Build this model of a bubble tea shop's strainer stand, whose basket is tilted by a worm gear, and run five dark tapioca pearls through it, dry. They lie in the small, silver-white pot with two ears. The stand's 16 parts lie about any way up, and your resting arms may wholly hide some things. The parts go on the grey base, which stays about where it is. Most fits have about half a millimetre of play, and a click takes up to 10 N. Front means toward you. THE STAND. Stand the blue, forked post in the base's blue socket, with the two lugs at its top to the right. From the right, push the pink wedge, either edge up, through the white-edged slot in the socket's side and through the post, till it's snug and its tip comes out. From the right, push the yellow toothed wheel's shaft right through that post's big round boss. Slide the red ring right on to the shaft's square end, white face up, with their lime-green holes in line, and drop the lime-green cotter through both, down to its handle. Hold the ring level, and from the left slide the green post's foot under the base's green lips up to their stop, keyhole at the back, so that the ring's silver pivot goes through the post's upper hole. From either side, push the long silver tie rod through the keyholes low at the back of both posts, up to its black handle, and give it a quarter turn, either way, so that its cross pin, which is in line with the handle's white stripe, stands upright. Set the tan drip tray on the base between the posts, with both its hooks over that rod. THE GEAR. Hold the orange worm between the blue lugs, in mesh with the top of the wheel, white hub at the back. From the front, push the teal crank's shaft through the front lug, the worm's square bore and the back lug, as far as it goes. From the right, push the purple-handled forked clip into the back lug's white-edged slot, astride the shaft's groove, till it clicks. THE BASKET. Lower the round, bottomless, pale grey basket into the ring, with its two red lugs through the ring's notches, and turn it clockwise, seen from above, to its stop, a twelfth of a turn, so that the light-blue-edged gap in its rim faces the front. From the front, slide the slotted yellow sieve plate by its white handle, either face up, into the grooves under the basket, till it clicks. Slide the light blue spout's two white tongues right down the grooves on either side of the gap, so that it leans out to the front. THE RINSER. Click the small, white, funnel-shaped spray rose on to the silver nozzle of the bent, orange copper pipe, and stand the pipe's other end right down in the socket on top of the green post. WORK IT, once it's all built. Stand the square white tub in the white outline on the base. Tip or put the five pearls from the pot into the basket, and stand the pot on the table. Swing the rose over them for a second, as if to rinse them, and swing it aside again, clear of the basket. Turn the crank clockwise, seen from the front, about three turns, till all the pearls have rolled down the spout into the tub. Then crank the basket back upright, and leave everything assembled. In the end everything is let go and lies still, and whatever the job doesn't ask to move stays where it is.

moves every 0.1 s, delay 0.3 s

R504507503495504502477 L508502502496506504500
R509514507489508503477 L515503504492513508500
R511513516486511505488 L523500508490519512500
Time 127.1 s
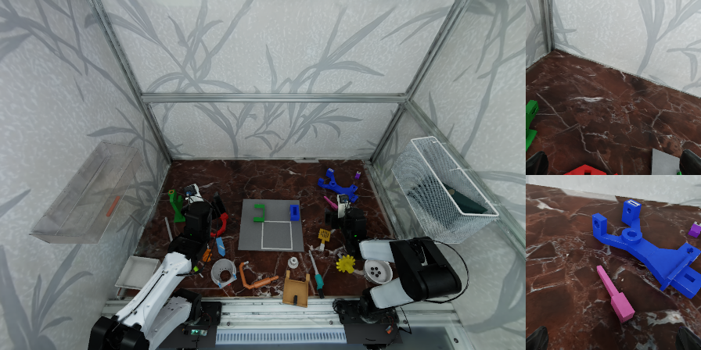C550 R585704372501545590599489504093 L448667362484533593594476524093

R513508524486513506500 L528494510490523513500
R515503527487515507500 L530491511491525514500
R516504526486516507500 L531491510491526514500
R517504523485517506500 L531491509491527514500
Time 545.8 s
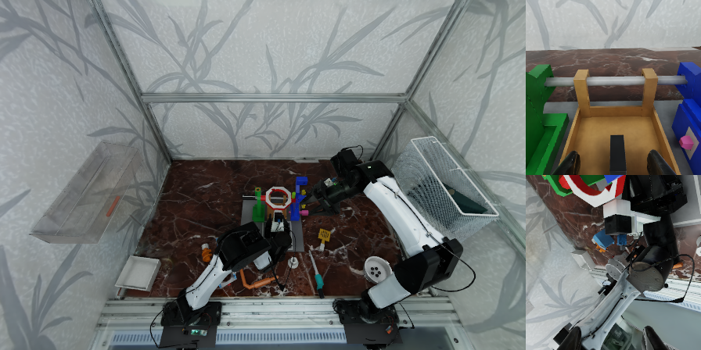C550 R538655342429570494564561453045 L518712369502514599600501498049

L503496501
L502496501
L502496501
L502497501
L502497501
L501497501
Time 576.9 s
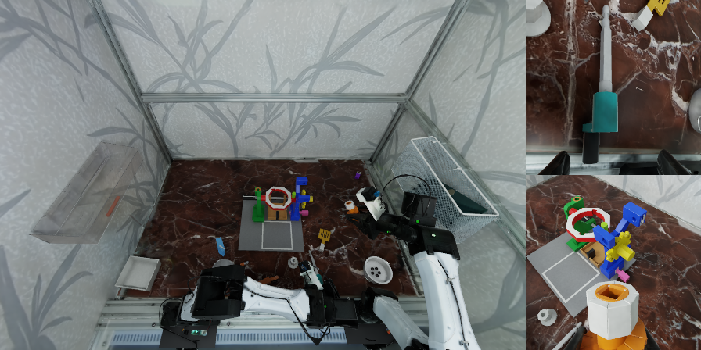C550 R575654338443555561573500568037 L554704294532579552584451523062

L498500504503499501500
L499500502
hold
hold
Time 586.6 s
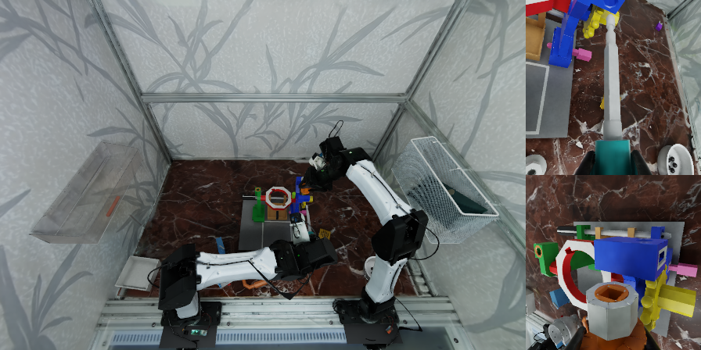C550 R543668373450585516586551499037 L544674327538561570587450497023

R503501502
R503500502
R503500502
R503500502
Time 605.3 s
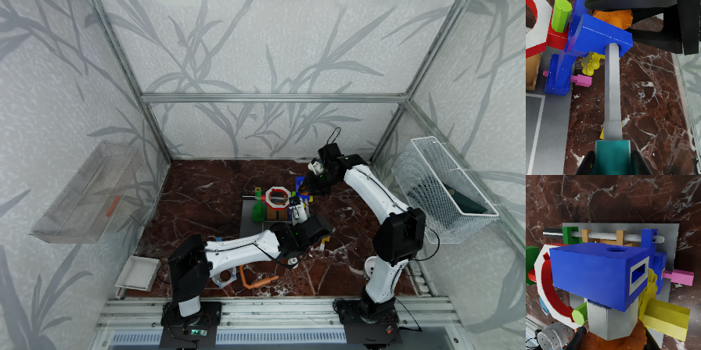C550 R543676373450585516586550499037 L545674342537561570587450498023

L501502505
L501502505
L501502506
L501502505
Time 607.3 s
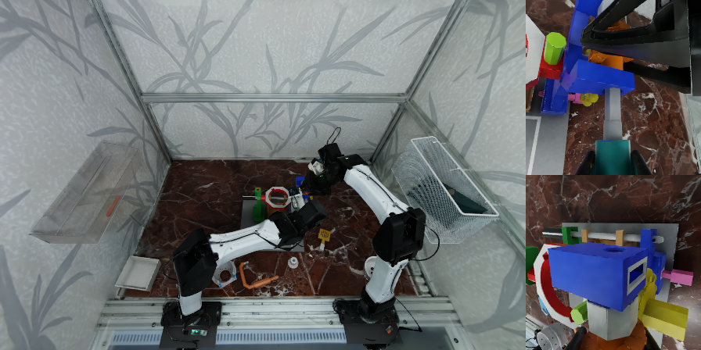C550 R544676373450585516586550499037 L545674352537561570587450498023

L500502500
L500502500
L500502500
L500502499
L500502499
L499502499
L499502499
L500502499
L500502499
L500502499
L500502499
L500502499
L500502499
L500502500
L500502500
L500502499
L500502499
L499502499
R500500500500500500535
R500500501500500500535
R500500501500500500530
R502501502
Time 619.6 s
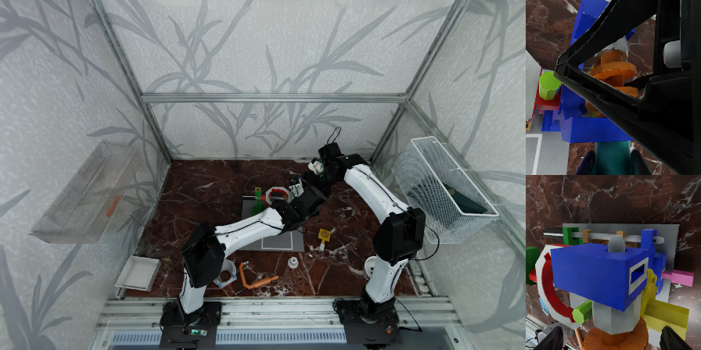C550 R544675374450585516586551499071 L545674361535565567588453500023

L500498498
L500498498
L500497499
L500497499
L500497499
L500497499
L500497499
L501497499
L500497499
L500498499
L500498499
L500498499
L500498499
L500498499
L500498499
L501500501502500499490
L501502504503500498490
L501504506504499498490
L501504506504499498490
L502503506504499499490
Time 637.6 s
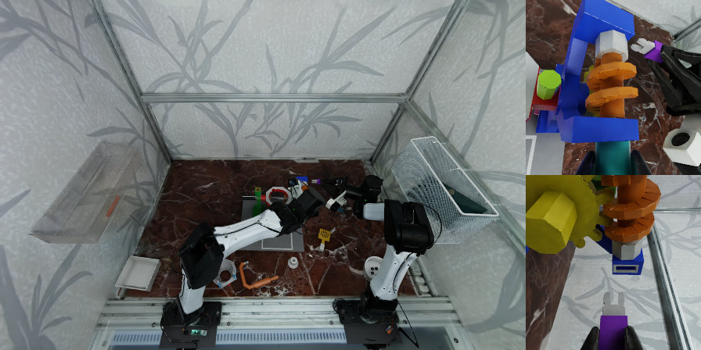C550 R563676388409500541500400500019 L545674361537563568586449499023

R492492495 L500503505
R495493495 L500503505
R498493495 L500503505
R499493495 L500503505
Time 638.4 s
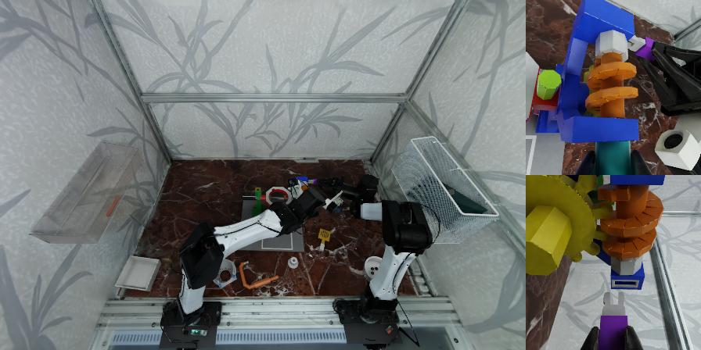C550 R559676388408500540500400500019 L545674361537563568586449499023

R499502499 L500503505
R499504499 L500503505
R500502500 L500503505
L500503505
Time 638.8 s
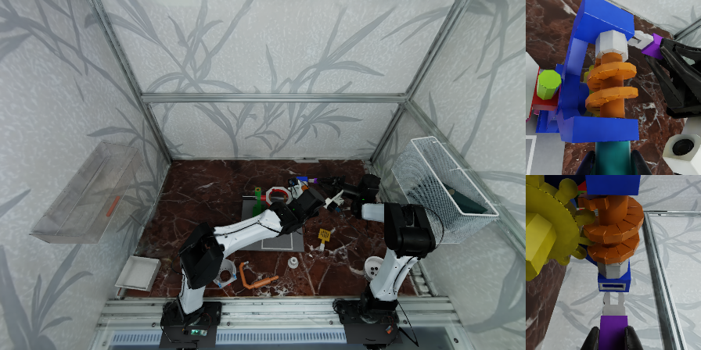C550 R559673387409500541500400500019 L545674361537563568586449499023

L500503505
L500503505
R499498501501500501490 L500503505
R498497502 L500503505
R497497502 L500503505
R497499502 L500503505
R498500501 L500503505
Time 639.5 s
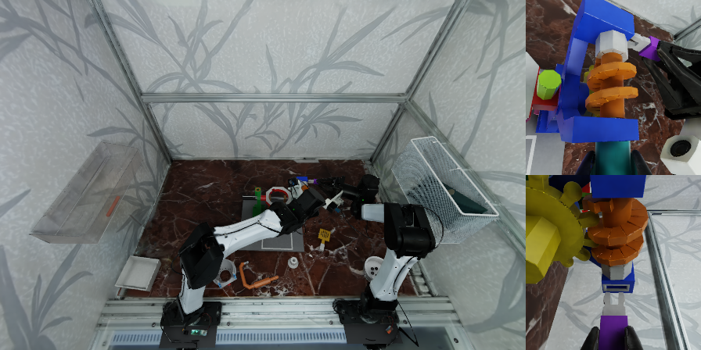C550 R559674386409501541500400501019 L545674361537563568586449499023

L500503505
R499500501 L500503505
L500503505
R499501501 L500503505
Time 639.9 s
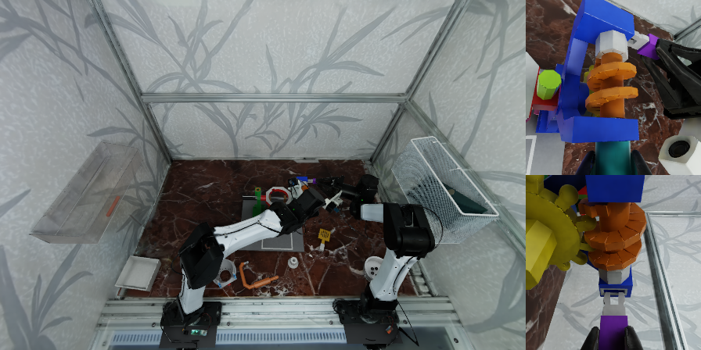C550 R558673386409500541500400500019 L545674361537563568586449499023

R498501501 L500503505
R498500501 L500503505
R498501501 L500503505
R498501501 L500503505
R497501501 L500502505
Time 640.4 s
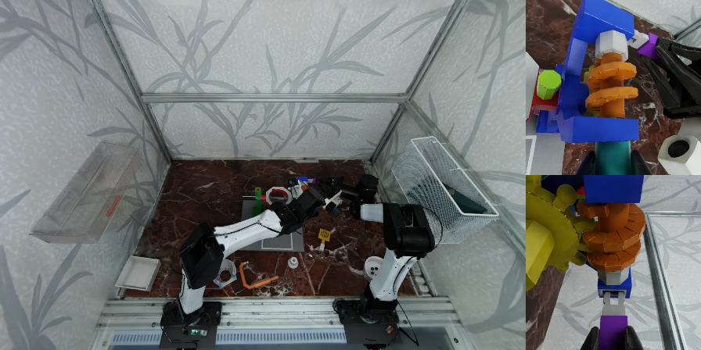C550 R558673386409500541500400499019 L545674361537563568586449499023

R497501501 L500503505
R497501501 L500503505
R497501500 L500503505
R497501500 L500503505
R498501500 L500503505
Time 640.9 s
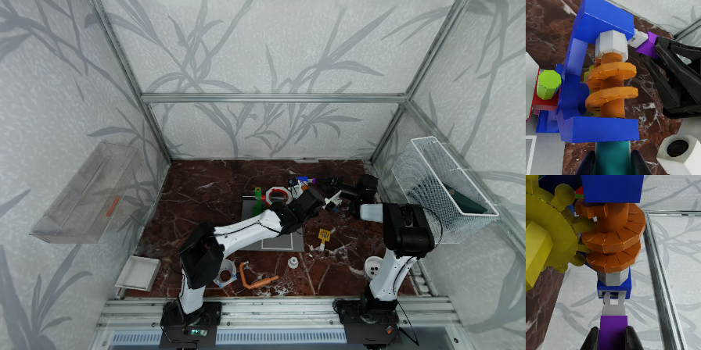C550 R557673387409500541500400500019 L545674361537563568586449499023

L500503505
L500503505
L500503505
R497500501 L500503505
R494500502501501500490 L500503505
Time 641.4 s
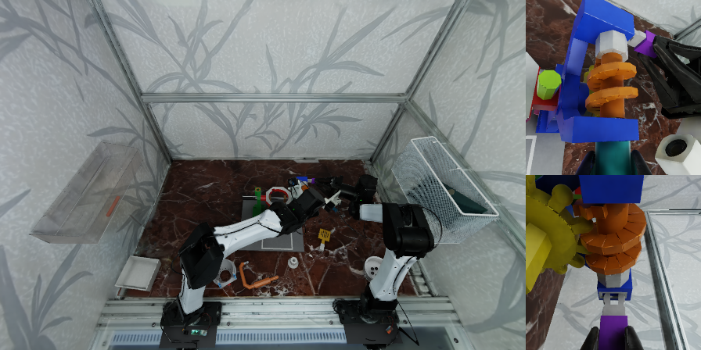C550 R557673387409500542500400501019 L545674361537563568586449499023

R495499502 L500503505
R495499502 L500503505
R496499502 L500503505
R496499502 L500503505
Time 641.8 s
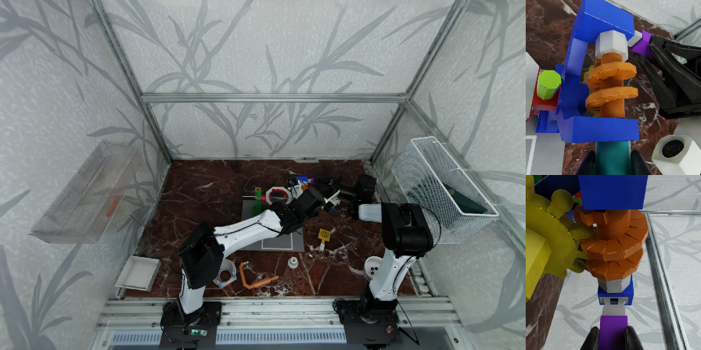C550 R556673387409500541501400501019 L545674361537563568586449499023

R495499501 L500503505
R494499501 L500503505
R496499501 L500503505
R496499501501500500490 L500503505
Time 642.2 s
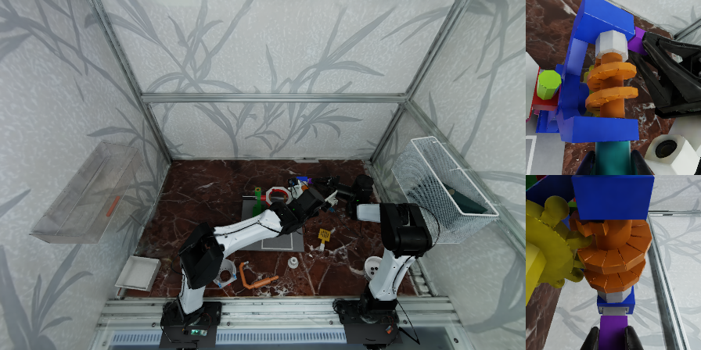C550 R553673387409500541501400501019 L545674361537563568586449499023

R494500500 L501503505
R494500500 L501503505
R495500500 L501503505
R495500500 L501503505
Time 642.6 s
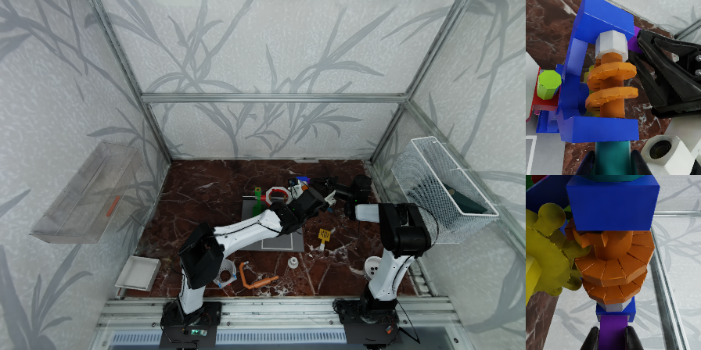C550 R552673387409500542501400500019 L545674361537563568586449499023

R495500500 L501503505
R495499500 L501503505
R495500500 L501503505
R495500500 L501503505
R495499500 L501503505
R495500500 L501503505
R495500500501499500540 L501503505502500502528
R495500500501499500540 L501503505502500502528
R496500500500500500540 L501503505502500501524
R504502503499501500536 L505501502
R507503504498502500530 L507500499
R506503504498502500513 L507499499
R504502503 L507498498
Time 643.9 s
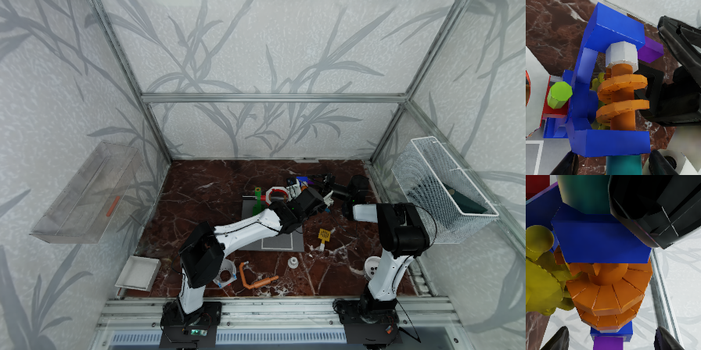C550 R549673386408499539501400498071 L543675363534563570587451500050

R503501502 L505497498
R502501501 L504497498
L503496499
L502497499
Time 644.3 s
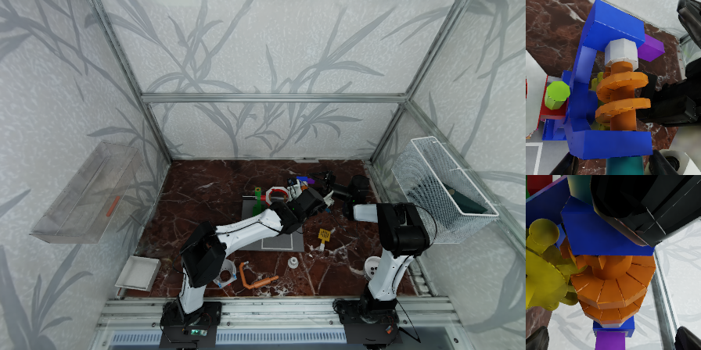C550 R550673386408499540501400499092 L544676363534562570588452500050

L502497500
L502497500
R511499493500498500500 L494490488498499500500
R523498485500496500500 L486484477497498501500
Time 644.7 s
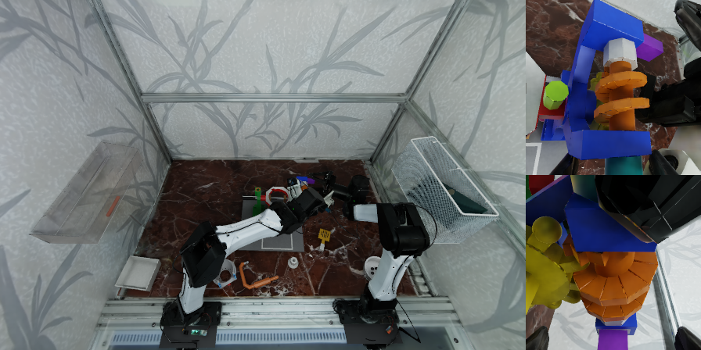C550 R550673386409499540501400500092 L544676363535562570587452500050

R522498484500496500500 L484484477497498501500
R522497481499496500500 L479478478497499501500
R520492480499496500500 L476476483498500501500
R516484483499496500500 L471477489499501501500
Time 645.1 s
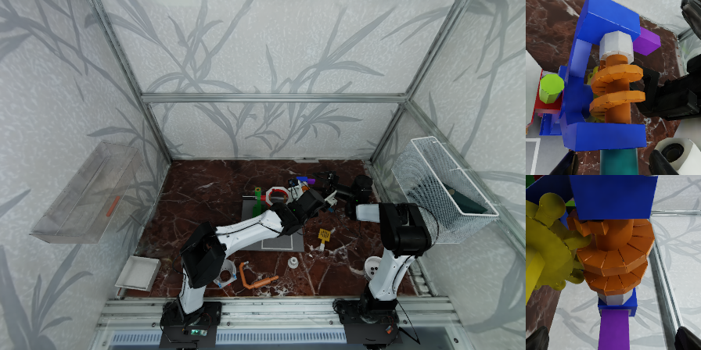C550 R555674387409500542501400502092 L545675360536563569587451499050

R515480488498497500500 L468477493
R508469494496498500500 L457471506501501501500
R503457499496498501500 L448465517504500500500
R500448500 L445467519505500500500
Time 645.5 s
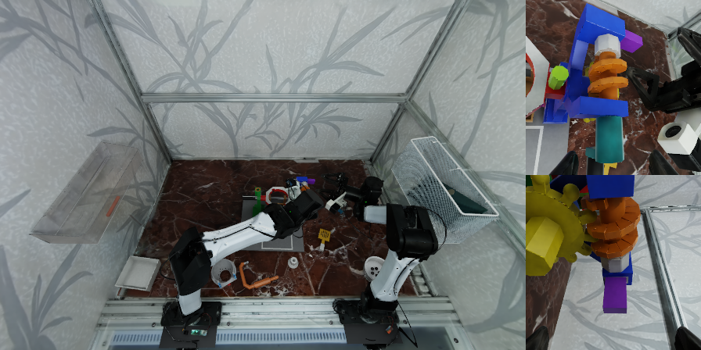C550 R562674385409500542501400504092 L542669356539562568586449497050

R499447499499499500500 L450470515505500501500
R499452497497500501500 L459473511505501501500
R498468496497500501500 L473483505503502501500
R496474495496500501500 L470485504503501501500
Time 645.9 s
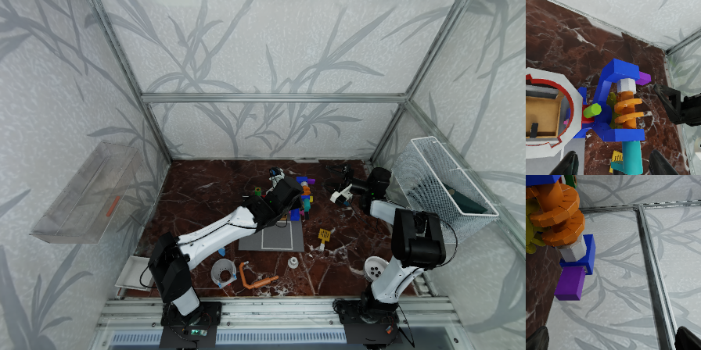C550 R564661386410501543502400506092 L528658362539558572585447496050

R495476496494500502500 L466483504504501501500
R493470497494500502500 L457478506505499501500
R493472495497500501500 L467479504505499501500
R488474495495500502500 L468478502505500501500
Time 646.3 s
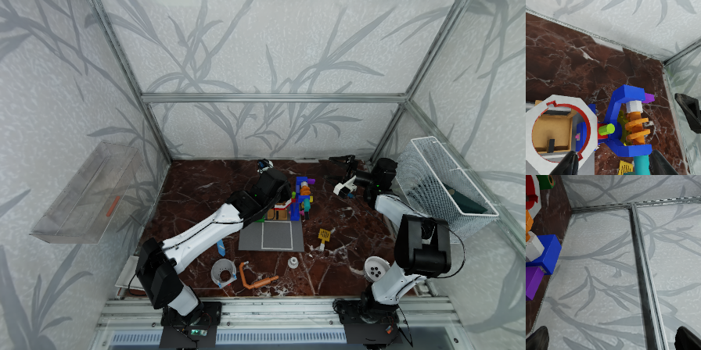C550 R565652387410502544503401510092 L519653366540555574585447493050

R485477495491500504500 L466481500505500502500
R482476497488500505500 L457481502506499502500
R487478496492500504500 L466483499505499501500
R487479496492500503500 L468480497506500501500
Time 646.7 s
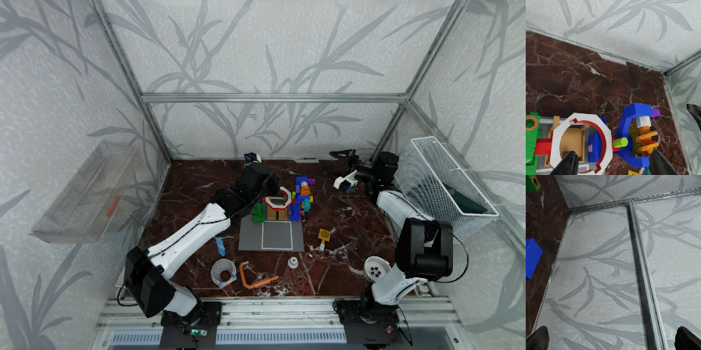C550 R564647388411503545504401515092 L510648369539551577585448492050

R485482496490500504500 L467480496506501502500
R480481497488500504500 L458480497507500503500
R484484496492499503500 L468483496505499502500
R485486496491500504500 L470483492506500503500
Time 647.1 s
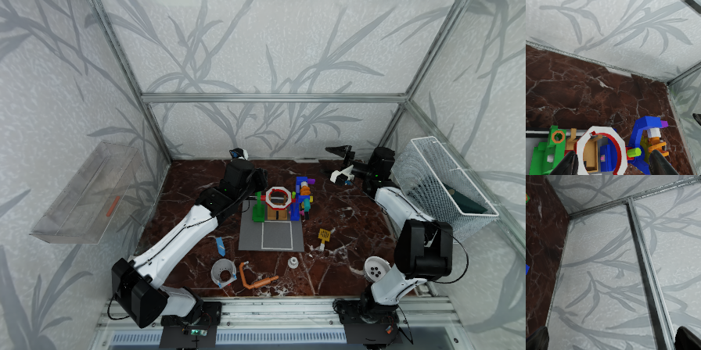C550 R559644390411505545509404527092 L498642371537546581586449490050

R484489497489500504500 L468483490507500503500
R480489497486500505500 L459482490508499504500
R484488497491499504500 L468483491507499503500
R484492498489500504500 L472481489508500503500
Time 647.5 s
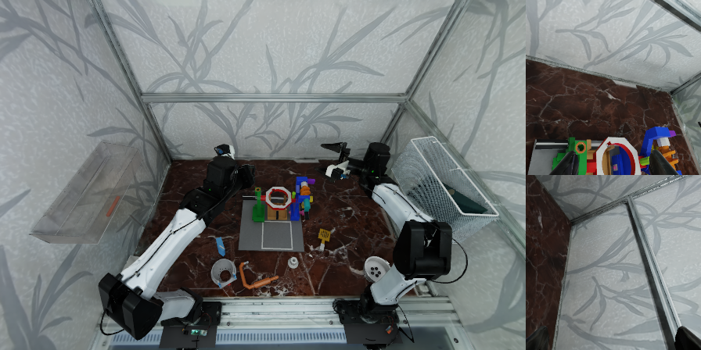C550 R555641390411507545511407536092 L489638372534542584587451489050

R482496499487501504500 L470484487508500505500
R477496499484501504500 L461484486508499506500
R475498499483500504500 L459479481510498507500
R476502500482501504500 L462477478511499508500
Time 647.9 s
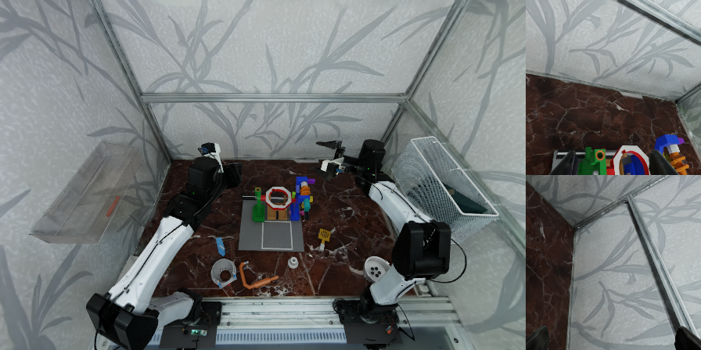C550 R550639391411509546516414548092 L477632370531535588588455487050

R477505500481501504500 L463480476511499508500
R476507500481502503500 L465482475511499510500
R475506499481502503500 L467484473511498511500
R475505498482502503500 L469484472511498512500
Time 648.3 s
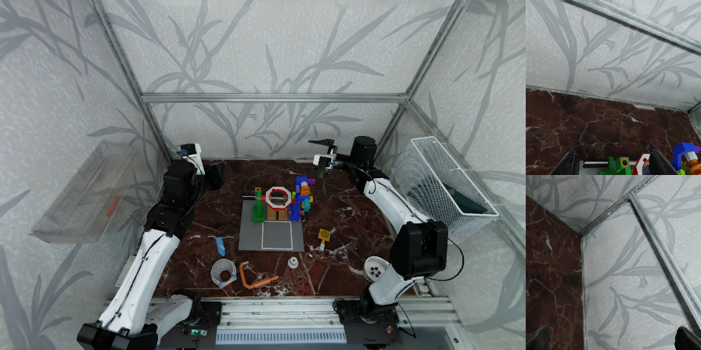C550 R542638391412513545519422560092 L463626366524527593592462487050

R475506497482502503500 L470485470511497512500
R476507497482502503500 L474487471510497511500
R479506497484502503500 L480490473509498510500
R483505498487502502500 L486493479507499509500
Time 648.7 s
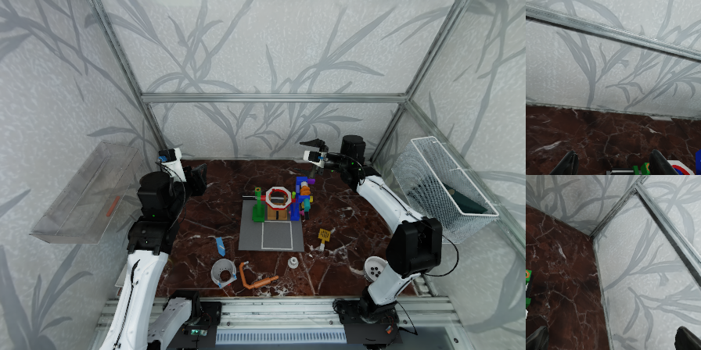C550 R536640391412519544522434571092 L452621360518519596595472488050

R485504497489502502500 L490496482505499508500
R486503497490501502500 L492498485503499507500
R486502496492501502500 L493498485503499506500
R487501497493500501500 L494499486502499505500
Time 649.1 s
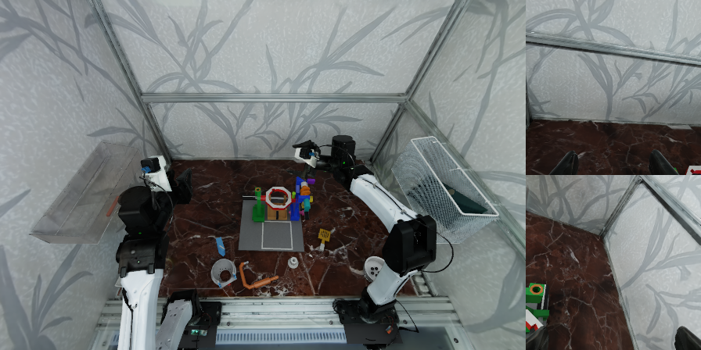C550 R529643390413525543525448581092 L442617352510509599598484491050

R488500497494500501500 L496500488502499505500
R489499497495500501500 L497501489502499504500
R489499496496500501500 L496501489502499504500
R489499496496499502500 L494501489501498503500
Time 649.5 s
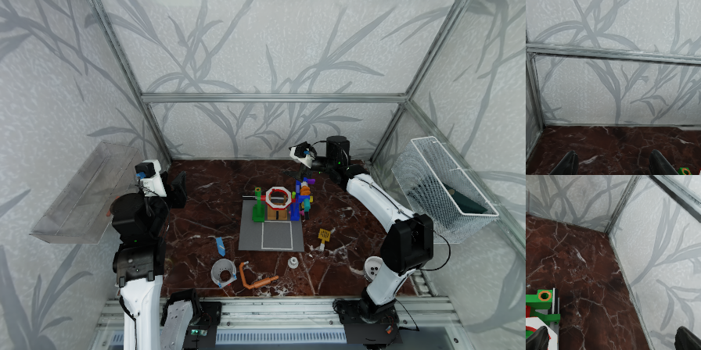C550 R526645390414528543527455585092 L439615348507506600599490493050

R491498497497499502500 L496501491
R493497498 L500501493
R495496498 L501502495
R495495497 L501503495
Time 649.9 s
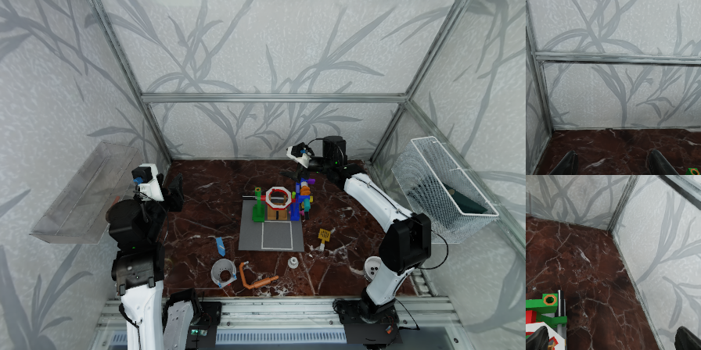C550 R523646389415531542529461587092 L437614345505503600600496495050

R495494497502497501500 L501503495
R494494497502497501500 L501502495
R495494497502497501500 L501503496
R496497497 L500504498
